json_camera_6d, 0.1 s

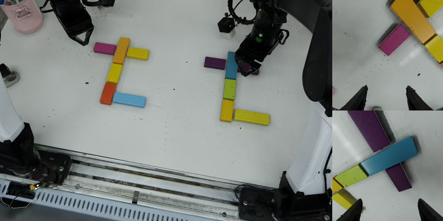R 227 -127 788, 1 47 88, 61 -70 37, 77. L -230 -203 797, -1 44 90, 54 76 -37, 54. Camera 720, 0 -43 -90
{"right": {"position": [0.227, -0.127, 0.788], "rotation": [-0.790, -0.536, 0.296, 0.613, -0.701, 0.366], "gripper": 0.077}, "left": {"position": [-0.230, -0.203, 0.797], "rotation": [0.844, -0.481, 0.239, 0.537, 0.760, -0.367], "gripper": 0.054}}

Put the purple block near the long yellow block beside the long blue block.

{"right": {"position": [0.252, -0.124, 0.765], "rotation": [-0.716, -0.623, 0.316, 0.699, -0.642, 0.316], "gripper": 0.078}, "left": {"position": [-0.230, -0.202, 0.797], "rotation": [0.843, -0.481, 0.240, 0.537, 0.759, -0.368], "gripper": 0.054}}
